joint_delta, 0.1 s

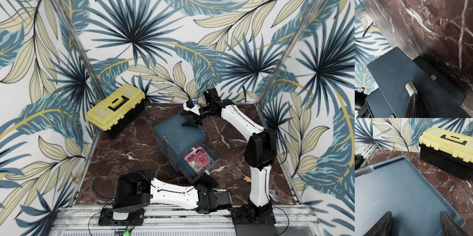R joints 22 120 109 -45 -56 -55, 409 15 236, -4 90 -44, 100 7 5, 68. L joints -88 106 70 -29 -57 54, 157 -84 122, 83 -17 -53, -37 54 -76, 0. Camera -114 62 894, 63 -2 -78, -1 -100 1

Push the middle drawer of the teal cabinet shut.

R503509494488518508501 L552439430618509587500
